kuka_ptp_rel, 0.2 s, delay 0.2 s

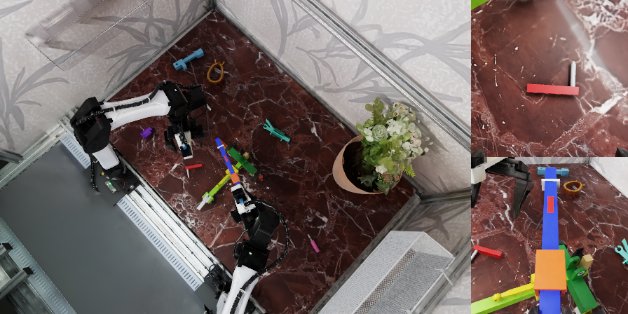R joints 22 66 37 -4 -40 -29, 266 -84 188, 37 84 -40, 93 -35 12, 14. L joints -13 101 72 -71 31 109, 247 157 96, -27 -47 -84, -87 49 1, 86. Camera 179 -152 1166, 15 15 -98, 71 -70 0

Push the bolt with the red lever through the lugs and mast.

R: GRIP(0.0)
L: PTP_REL {A1 -0.79, A2 0.19, A3 -1.26, A4 1.60, A5 -0.02, A6 -0.76}
L: GRIP(86.6)
